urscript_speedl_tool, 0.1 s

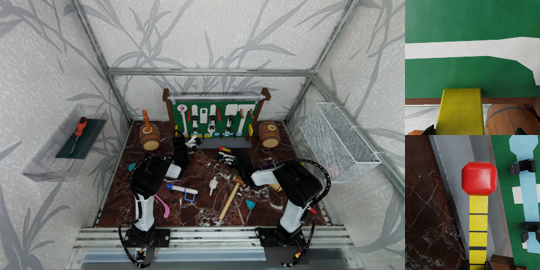R 185 809 537, -15 41 90, 24 -87 44, 12. L -137 725 595, -29 2 96, 1 100 -1, 59. Camera 883, 1 77 64, 100 -1 0

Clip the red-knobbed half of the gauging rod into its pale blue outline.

speedl(in_tool([0.023, 0.019, 0.042, -0.49, 0.26, -0.45]), a=5) # right
rq_move(255) # right
speedl(in_tool([0.003, -0.004, 0.002, 0.00, 0.00, 0.00]), a=5) # left
rq_move(90) # left
